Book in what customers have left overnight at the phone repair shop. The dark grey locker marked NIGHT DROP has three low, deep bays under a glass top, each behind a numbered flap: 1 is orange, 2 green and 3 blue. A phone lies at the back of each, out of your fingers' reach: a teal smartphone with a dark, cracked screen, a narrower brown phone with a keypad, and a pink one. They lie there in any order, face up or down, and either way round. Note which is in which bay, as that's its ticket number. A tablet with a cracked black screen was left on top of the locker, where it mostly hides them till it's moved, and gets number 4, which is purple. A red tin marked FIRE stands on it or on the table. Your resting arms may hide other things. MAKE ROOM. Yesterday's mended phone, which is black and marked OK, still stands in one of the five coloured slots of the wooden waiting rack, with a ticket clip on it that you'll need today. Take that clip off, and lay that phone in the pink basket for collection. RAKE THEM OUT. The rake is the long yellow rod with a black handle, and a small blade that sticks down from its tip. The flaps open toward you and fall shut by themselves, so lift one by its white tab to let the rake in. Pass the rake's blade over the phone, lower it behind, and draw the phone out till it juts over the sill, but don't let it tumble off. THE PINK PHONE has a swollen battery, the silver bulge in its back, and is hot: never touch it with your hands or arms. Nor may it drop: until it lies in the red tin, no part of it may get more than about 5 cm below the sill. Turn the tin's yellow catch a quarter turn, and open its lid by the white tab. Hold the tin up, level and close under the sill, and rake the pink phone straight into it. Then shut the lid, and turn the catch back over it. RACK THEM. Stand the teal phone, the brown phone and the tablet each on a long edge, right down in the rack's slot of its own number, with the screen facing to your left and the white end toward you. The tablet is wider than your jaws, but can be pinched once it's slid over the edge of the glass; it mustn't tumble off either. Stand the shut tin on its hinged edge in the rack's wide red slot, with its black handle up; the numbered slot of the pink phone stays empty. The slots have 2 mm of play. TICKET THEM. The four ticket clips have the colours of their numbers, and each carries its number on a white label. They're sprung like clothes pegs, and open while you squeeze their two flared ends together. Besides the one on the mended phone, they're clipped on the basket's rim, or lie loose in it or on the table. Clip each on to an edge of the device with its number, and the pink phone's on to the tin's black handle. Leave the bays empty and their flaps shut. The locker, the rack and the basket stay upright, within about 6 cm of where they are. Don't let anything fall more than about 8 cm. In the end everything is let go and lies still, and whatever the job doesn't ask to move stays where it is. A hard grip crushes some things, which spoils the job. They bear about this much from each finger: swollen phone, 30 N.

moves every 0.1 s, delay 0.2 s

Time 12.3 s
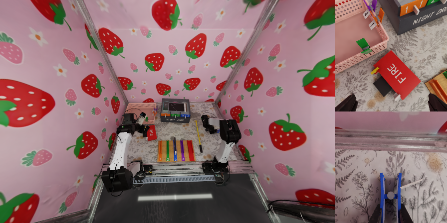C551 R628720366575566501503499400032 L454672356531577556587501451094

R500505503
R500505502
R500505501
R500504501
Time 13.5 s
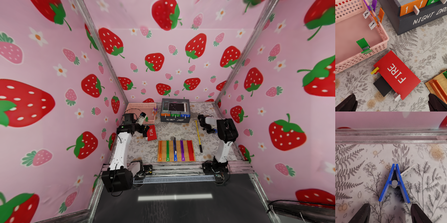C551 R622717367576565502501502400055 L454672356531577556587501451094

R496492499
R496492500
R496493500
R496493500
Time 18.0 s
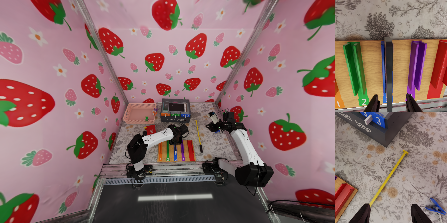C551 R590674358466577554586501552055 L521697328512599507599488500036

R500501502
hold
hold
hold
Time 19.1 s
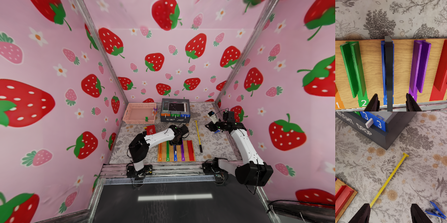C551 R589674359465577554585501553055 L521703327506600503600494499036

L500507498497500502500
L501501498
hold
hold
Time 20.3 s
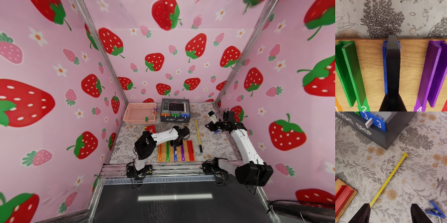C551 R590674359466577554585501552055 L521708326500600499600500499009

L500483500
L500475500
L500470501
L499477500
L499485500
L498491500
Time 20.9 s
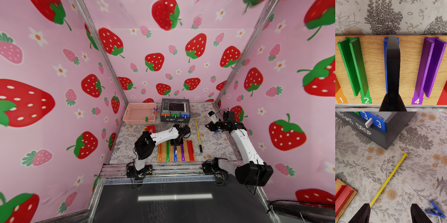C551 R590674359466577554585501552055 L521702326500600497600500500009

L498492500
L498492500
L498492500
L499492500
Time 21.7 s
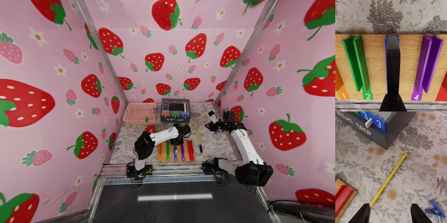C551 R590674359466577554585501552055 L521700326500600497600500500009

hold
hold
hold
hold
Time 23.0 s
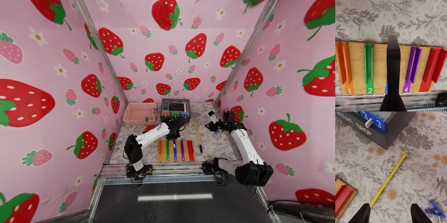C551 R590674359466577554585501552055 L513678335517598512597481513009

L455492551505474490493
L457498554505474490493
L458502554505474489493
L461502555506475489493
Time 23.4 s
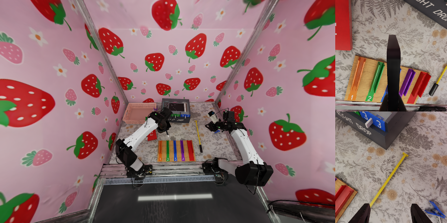C551 R590674359466577554585501552055 L495673351519595523588473539009

L461503556507475488493
L461503558508475488493
L461506560508475489493
L461508563508475489493
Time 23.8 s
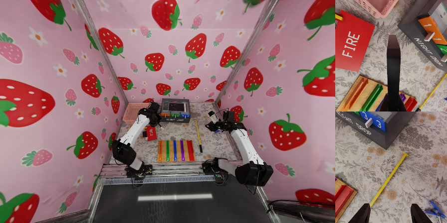C551 R590674359466577554585501552055 L478671366518592535571463560009

L461507565508475489493
L460501568511474489493
L459495570513474489493
L458494571514474490493
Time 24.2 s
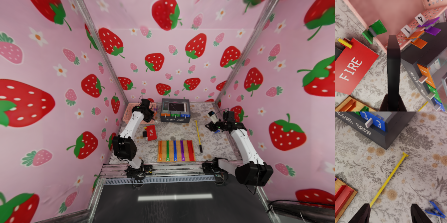C551 R590674359466577554585501552055 L462675382513589543548456576009

L456495570514473490493
L455500570515473491493
L453504569515473491493
L455518565515475493493
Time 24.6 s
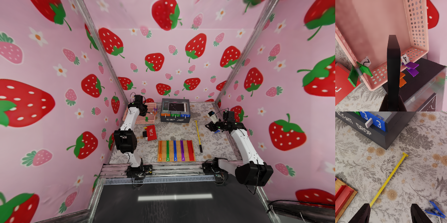C551 R590674359466577554585501552055 L448675400506584554522446581009

L456529562515476494493
L465541553514481495493
L472548546513484496493
L482551535510490498493
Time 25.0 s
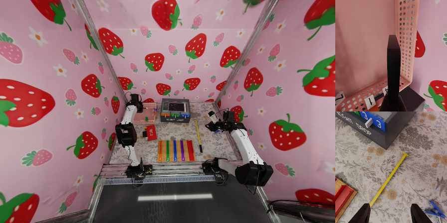C551 R590674359466577554585501552055 L434682415497578562500438578009

L489548528509494499493
L493544524508496499493
L494542522508497500493
L494541520507498500493
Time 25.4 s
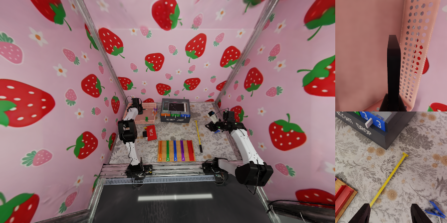C551 R590674359466577554585501552055 L431698420493577564493436576009

L494543518506499500493
L495533514505499500493
L495523512505499500493
L496512510505499500493
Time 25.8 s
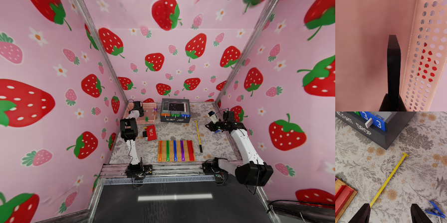C551 R590674359466577554585501552055 L430710423493576565492434575009

L496508509505499500493
L496509507504499500538
L497510506503499500538
L497512504502499500527
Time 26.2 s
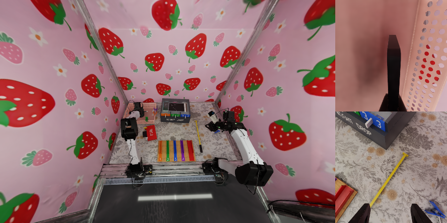C551 R590674359466577554585501552055 L430710425493574567493433573018

L497513503
L497513502
L498512501
L498507500
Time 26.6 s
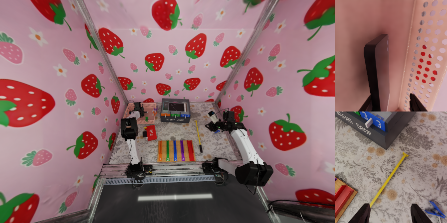C551 R590674359466577554585501552055 L430711426492572569493431572045

L500493496
L501483492
L501474488
L501462488
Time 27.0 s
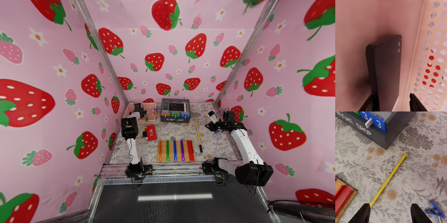C551 R590674359466577554585501552055 L430715424492574567492433573045

L501440490504500500500
L501428490504500500500
L501432489
L501438491
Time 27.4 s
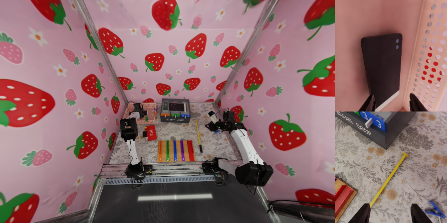C551 R590674359466577554585501552055 L430707421492574567492432573045

L502450492
L502460491
L502468492
L502471493
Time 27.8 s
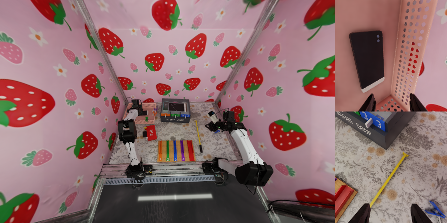C551 R590674359466577554585501552055 L430695421492573568492432573045

L501471496
L501470497503500500500
L501469498504500500500
L501469499504500501500
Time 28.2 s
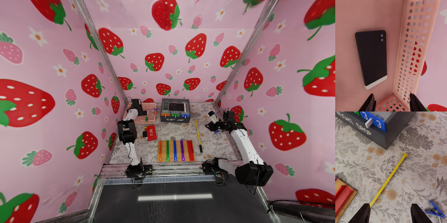C551 R590674359466577554585501552055 L430696419492575566491434575045

L501469499504501501500
L501469499504501501500
L501472500505501501500
L501482500503501500500
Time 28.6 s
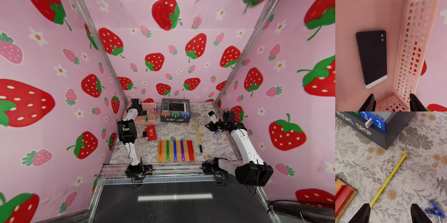C551 R590674359466577554585501552055 L430693419492574566491433574045

L501496499
L501506499
L501509499
L501508500
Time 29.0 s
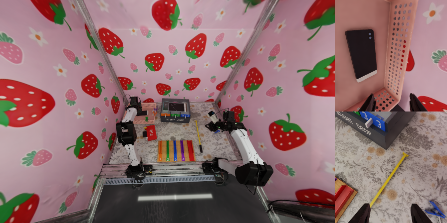C551 R590674359466577554585501552055 L430686419492572569491430571045

L501507500
L501507501
L501507501
L500507500
L500507500
L500507500
L500507478496507507527
L500506455494514514527
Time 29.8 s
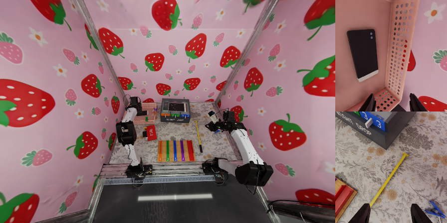C551 R590674359466577554585501552055 L430686419492572569492431571045

L500502434492521518514
L500483430495525521500
L499472433498527521500
L501477433497529522500
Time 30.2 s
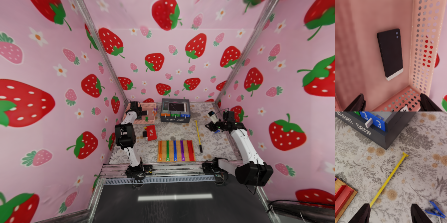C551 R590674359466577554585501552055 L430694402494579561512440579072

L502489429494530521500
L503497427492530520500
L504499427491532520500
L505499429491535521500
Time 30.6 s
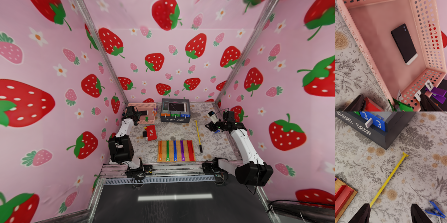C551 R590674359466577554585501552055 L430688380494580559544449574072

L507503442491538522500
L509508454490541522500
L512514471489543522500
L512517481488543521500
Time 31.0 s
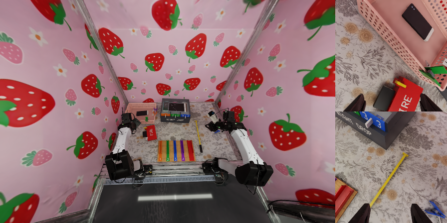C551 R590674359466577554585501552055 L431688363496584554575467557072

L513517488489544520500
L513519491490544519500
L514517494491545519500
L514515495492546518500
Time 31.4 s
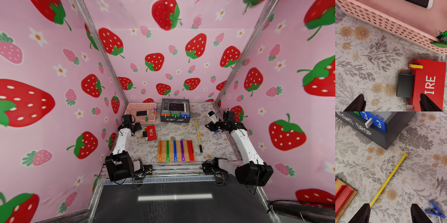C551 R590674359466577554585501552055 L432694359499590544596489525072

L514514496492546517500
L512513497492546517500
L512511498494546516500
L511509499495547515500
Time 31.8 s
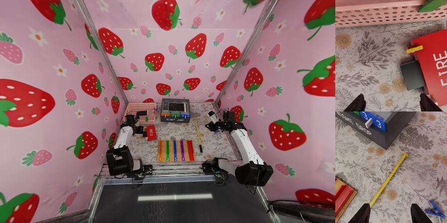C551 R590674359466577554585501552055 L436700358502594534598505481072

L511508499495547514500
L510509500495547513500
L511509500495547512500
L511509499495548512500
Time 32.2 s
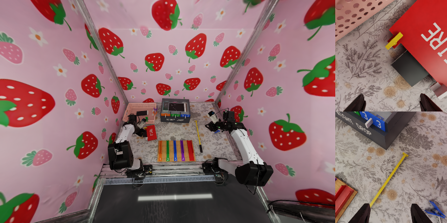C551 R590674359466577554585501552055 L438705358504596526579513440072

L510507498495543510500
L509506498496539508500
L507503498497530506500
L506502497497523504500
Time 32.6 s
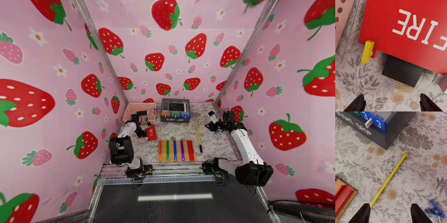C551 R590674359466577554585501552055 L441709359504598519546515412072

L506499497498516503500
L505498498499511502500
L505497497499507501500
L504497497499504501500
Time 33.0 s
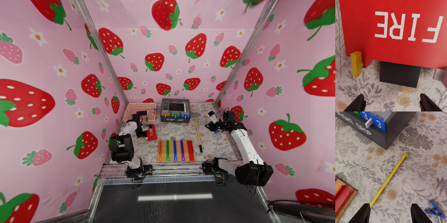C551 R590674359466577554585501552055 L441710359504598517528515405072

L504497498
L504497498
L503497498
L501498498
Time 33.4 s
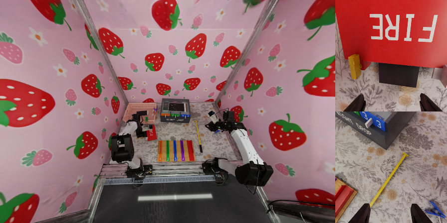C551 R590674359466577554585501552055 L442710359504599517524515404072

L500498498
hold
hold
L500498501
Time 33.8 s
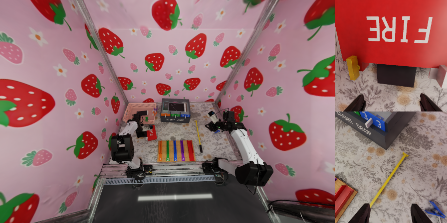C551 R590674359466577554585501552055 L442710358504599515524514404072

L500498501
L500498501
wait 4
L501510501496501499500
L502520500493501499500
L503524500491501499500
L503529497489501499500
L503525497491501499500
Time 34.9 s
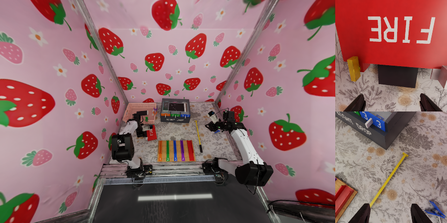C551 R590674359466577554585501552055 L442712359504599512524510403072

L502522498492501499500
L501517498494501499500
L501514499495501499500
L501512499496500499500
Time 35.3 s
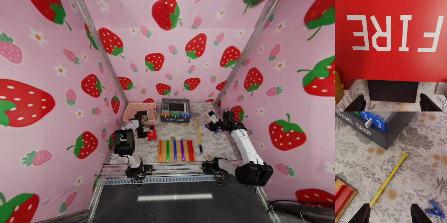C551 R590674359466577554585501552055 L443718358505600505523503403072

L501511498496500499500
L501510497496501499500
L501510497497501499460
L501509497497501499460
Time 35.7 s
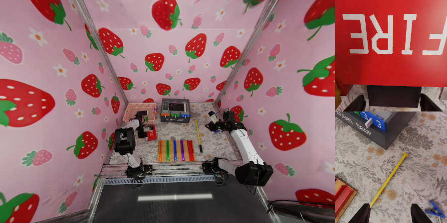C551 R590674359466577554585501552055 L443719359505600504523502403072

L501509497497500499460
L501509497497500499460
L501508497497500499460
L501502496497500499490
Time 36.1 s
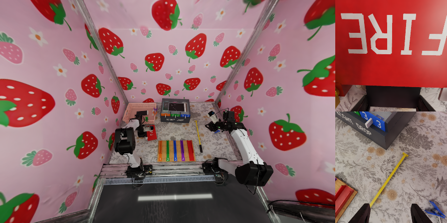C551 R590674359466577554585501552055 L443719359505600504523502403060

L501496495
L501496494
L501497494
L501497494
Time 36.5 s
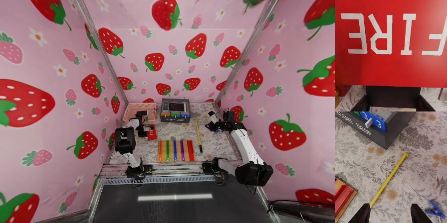C551 R590674359466577554585501552055 L443718360505600503523502403060

L501497494
L501497494
L501497494
L501497494
L501498495
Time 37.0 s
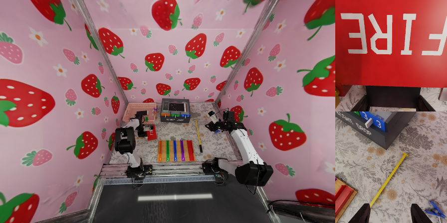C551 R590674359466577554585501552055 L443718359505600503523501403060

L501498496
L501498497
L501498497
L500499498
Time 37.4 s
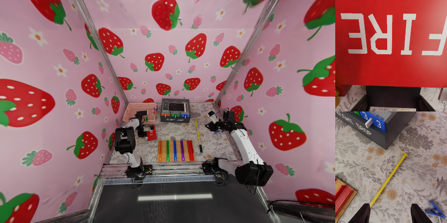C551 R590674359466577554585501552055 L443718359506600501523500403060

L500499498
L501499498
L501499498
L500499498
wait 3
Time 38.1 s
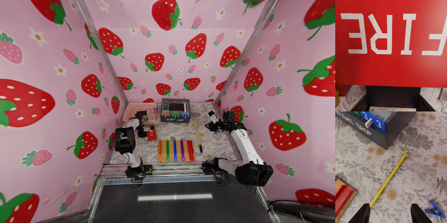C551 R590674359466577554585501552055 L443718358506600500523499403060

hold
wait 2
L500500497501493501490
L500500493501487501490
L501500487501476501490
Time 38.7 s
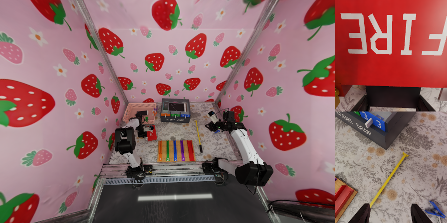C551 R590674359466577554585501552055 L443718358506600500523499403060

L502500486501469501490
L504500487502464501490
L506500489502461501490
L507501491503459502490
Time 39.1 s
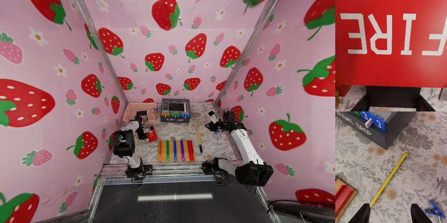C551 R590674359466577554585501552055 L444718351507600500546497411060

L508501493503458502490
L510501496503458503490
L510500498503457503490
L511500500503457503490
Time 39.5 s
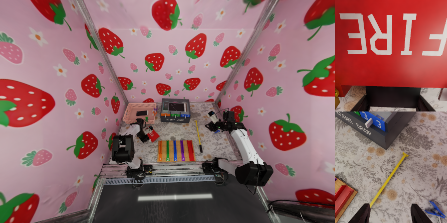C551 R590674359466577554585501552055 L449717344506600501575496434060

L511500501503456503490
L512500504503456503490
L513500506504456503490
L514501509504456503490
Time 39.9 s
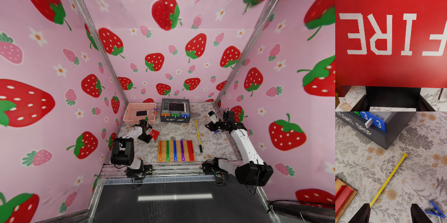C551 R590674359466577554585501552055 L454717341505600502594496466060

L514501510504455504490
L514500514504455504490
L514500518504455504490
L514500523504455504490
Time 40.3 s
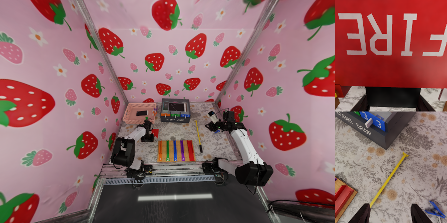C551 R590674359466577554585501552055 L461717340504600502600496503060

L514500526504455504490
L514499528504455504490
L513499528504456504490
L512500530504456505490
